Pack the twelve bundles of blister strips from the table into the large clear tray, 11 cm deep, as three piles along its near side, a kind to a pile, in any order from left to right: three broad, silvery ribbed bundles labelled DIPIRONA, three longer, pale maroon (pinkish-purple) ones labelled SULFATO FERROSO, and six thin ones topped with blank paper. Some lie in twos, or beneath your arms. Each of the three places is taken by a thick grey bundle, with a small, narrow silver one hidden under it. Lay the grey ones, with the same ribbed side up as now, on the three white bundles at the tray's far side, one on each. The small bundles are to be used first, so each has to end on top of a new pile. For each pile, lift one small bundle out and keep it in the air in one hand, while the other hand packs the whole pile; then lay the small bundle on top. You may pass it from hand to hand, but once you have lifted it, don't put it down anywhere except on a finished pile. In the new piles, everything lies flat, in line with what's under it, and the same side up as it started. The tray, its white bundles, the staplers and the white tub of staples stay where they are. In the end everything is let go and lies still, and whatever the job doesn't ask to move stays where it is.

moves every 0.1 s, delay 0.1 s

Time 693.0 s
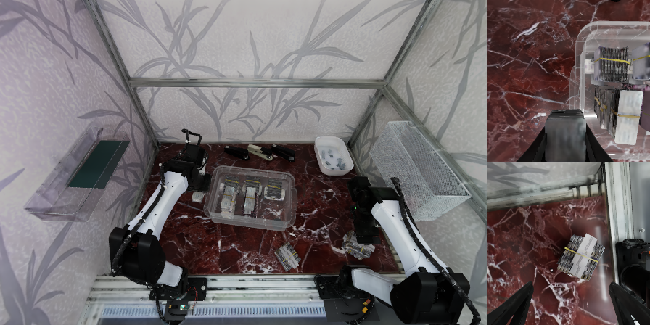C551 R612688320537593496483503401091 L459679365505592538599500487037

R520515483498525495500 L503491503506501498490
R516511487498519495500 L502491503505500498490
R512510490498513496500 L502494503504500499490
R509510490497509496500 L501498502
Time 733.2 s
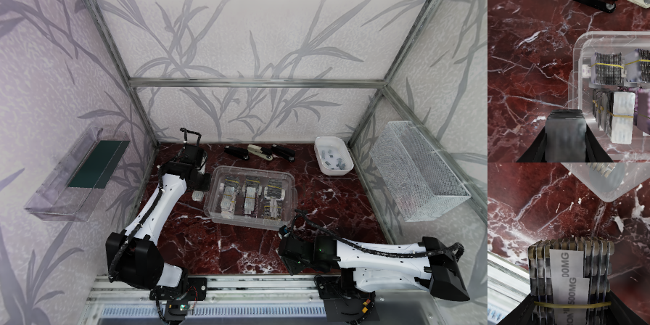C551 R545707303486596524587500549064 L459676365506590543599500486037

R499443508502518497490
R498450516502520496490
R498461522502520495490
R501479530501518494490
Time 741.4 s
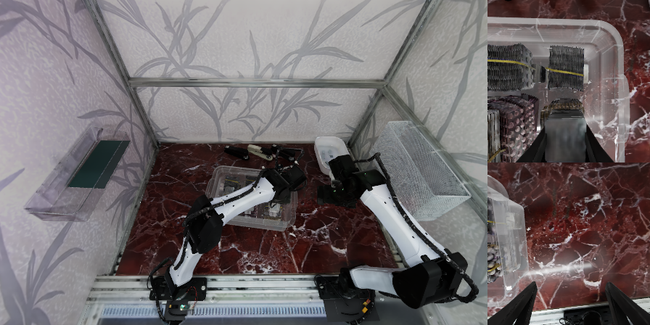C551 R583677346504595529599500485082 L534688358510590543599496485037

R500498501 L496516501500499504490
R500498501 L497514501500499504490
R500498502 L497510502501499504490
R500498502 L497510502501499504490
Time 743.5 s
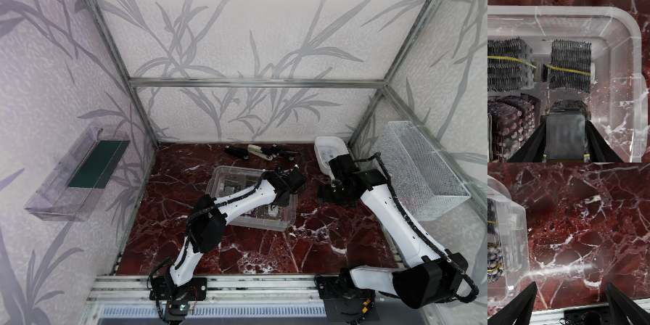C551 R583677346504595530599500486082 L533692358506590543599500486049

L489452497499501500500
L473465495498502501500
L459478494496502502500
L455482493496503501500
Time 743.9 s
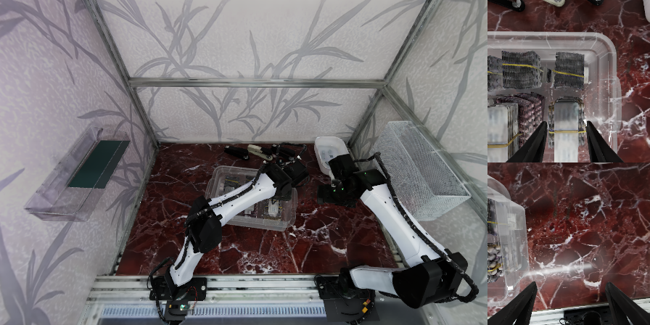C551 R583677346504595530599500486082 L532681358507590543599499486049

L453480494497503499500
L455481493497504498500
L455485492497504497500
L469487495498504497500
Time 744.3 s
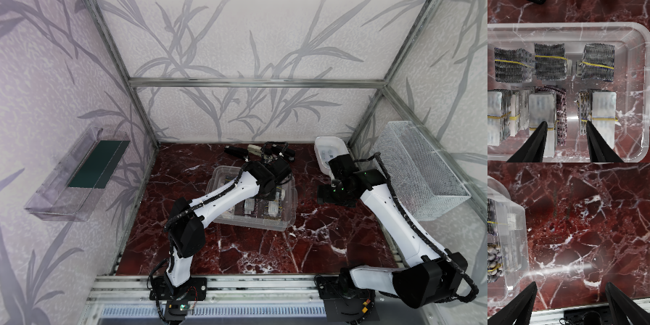C551 R583677346504595530599500486082 L516679356503592540599502486049

L469487495498504496514
L468488494498505496513
L459490492497504497507
L468487494498504497500
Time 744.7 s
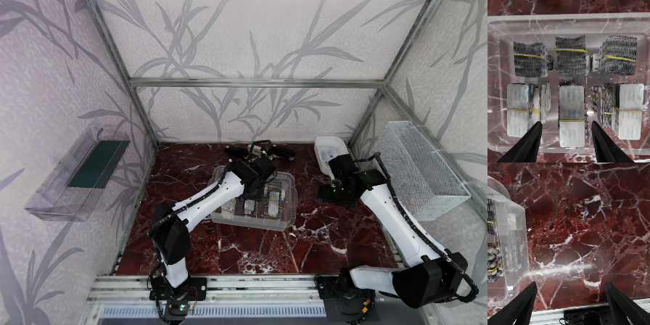C551 R583677346504595530599500486082 L504679355503593537599503486062

L470487494499504496513
L467492492498505497513
L459495489497505498507
L468492493498504497500
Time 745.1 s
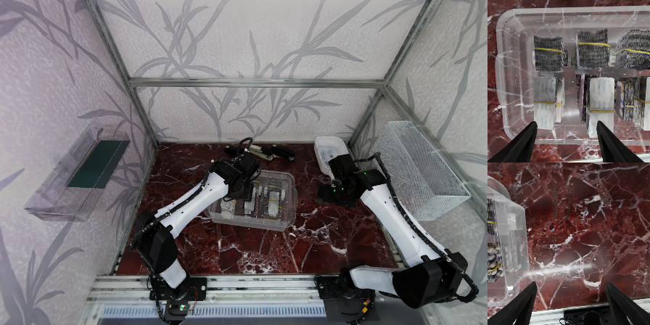C551 R583677346504595530599500486082 L492678354503594535599502486075

L470491492499505497505
L468494491498506497505
L460496489497505498500
L470494491498505497500
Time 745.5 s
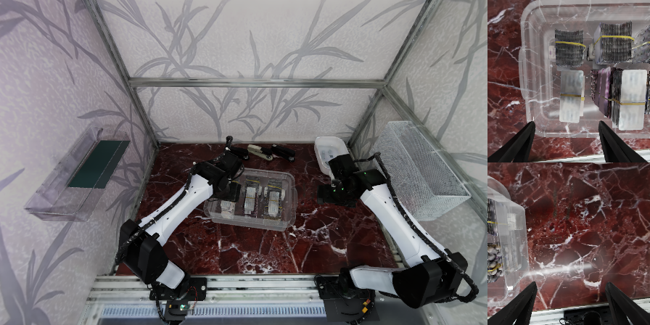C551 R583677346504595530599500486082 L480677353503594533599502486079

L471494489498506497500
L468496487498506498500
L460498486497506498500
L471496488498506498500
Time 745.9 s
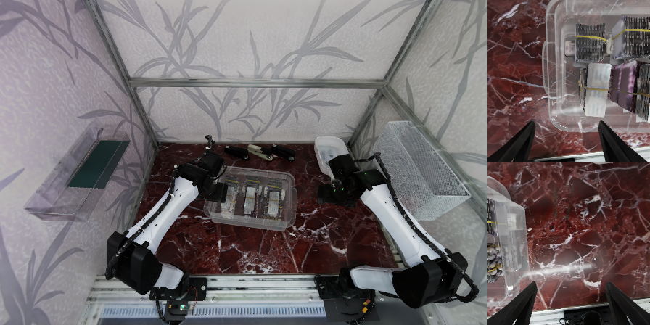C551 R583677346504595530599500486082 L468677352503595532599502486079

L473496488498506497500
L472497488498506497500
L467498487498505497500
L472497487499505498500
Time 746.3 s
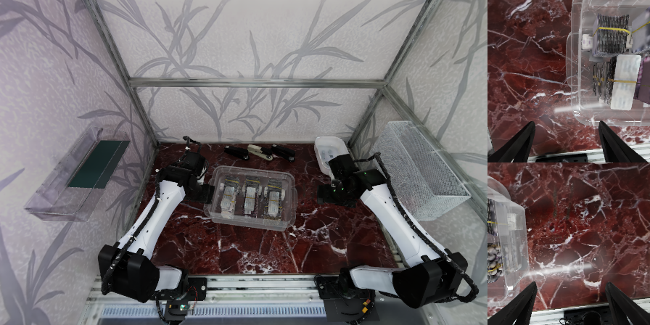C551 R583677346504595530599500486082 L456677351503595531599502486079

L480496488500506497500
L485497490500505497500
L487497491500503497500
L491497492500503497500
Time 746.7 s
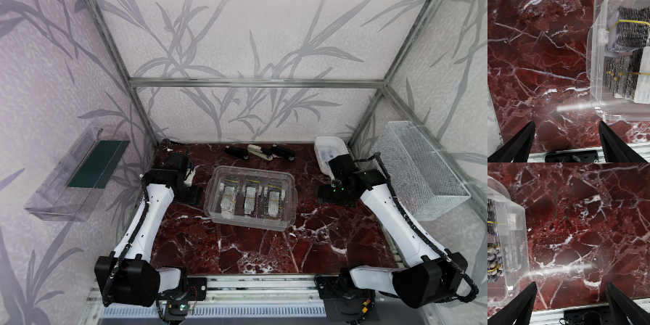C551 R583677346504595530599500486082 L447677349502595530599502487079

L494497492500503497500
L495496493500502497500
L495496493500502497500
L495496493500502497500
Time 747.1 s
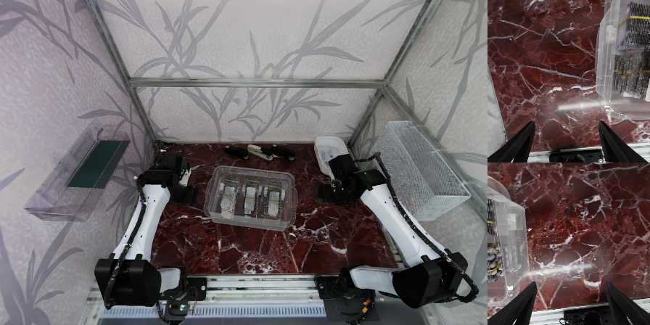C551 R583677346504595530599500486082 L444677349501596530599503487079

L495496493501502496500
L498496494501502496500
L501496494501502496500
L504495495501503497500
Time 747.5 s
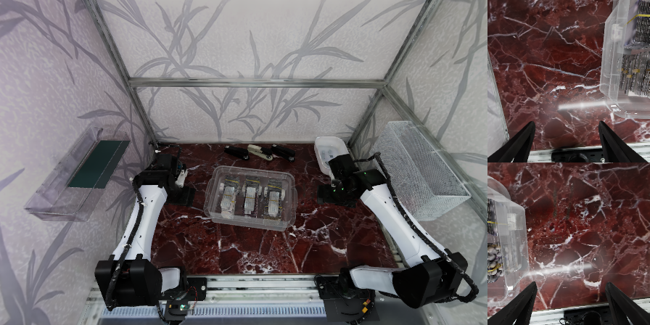C551 R583677346504595530599500486082 L441677348501596529599502488079

L504496495501503497500
L504495495501502497500
L504495495501502497500
L503496496501502497500
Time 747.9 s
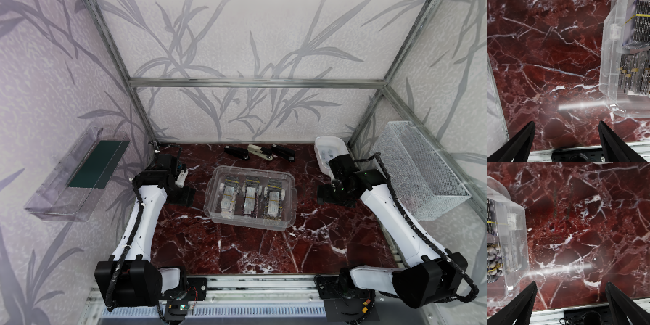C551 R583677346504595530599500486082 L441677348502595530599502487079

L502498497
hold
hold
hold
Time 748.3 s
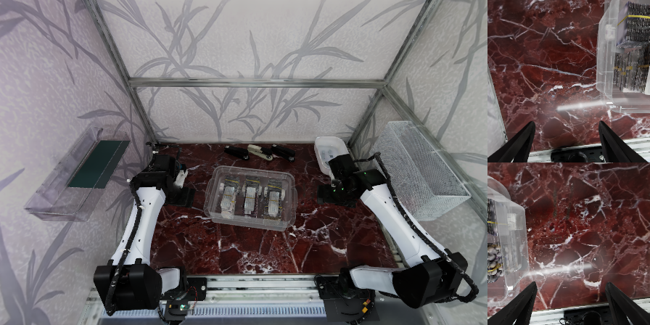C551 R583677346504595530599500486082 L442676347505595530599500486079

hold
hold
hold
hold
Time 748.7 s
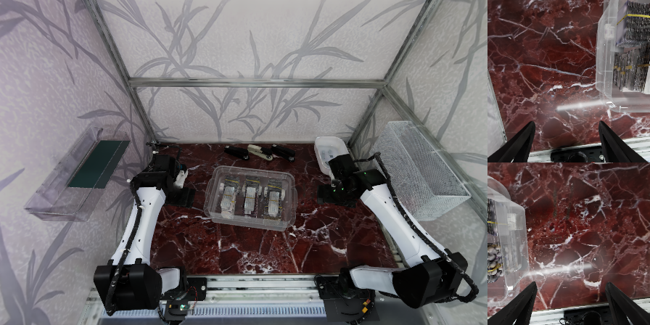C551 R583677346504595530599500486082 L442676347505595530599499485079

hold
hold
hold
hold
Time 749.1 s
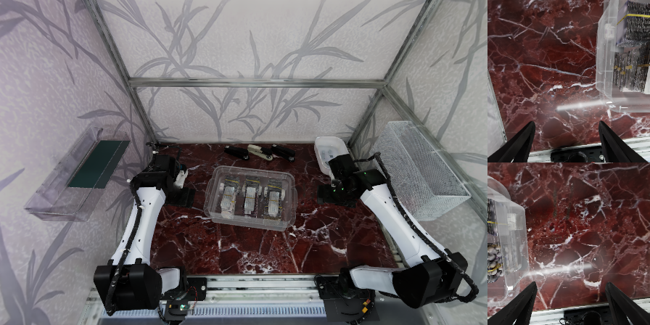C551 R583677346504595530599500486082 L442676347505595530599499485079

hold
hold
hold
hold
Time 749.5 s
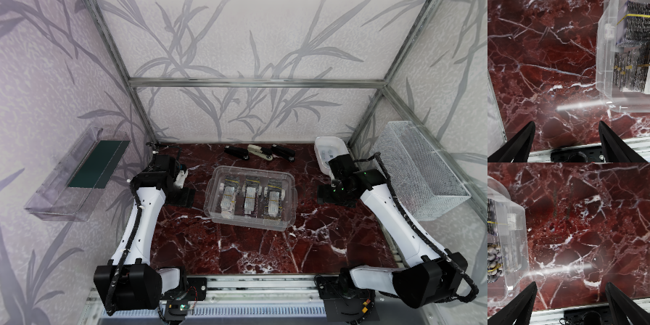C551 R583677346504595530599500486082 L442676347505595530599499485079

done
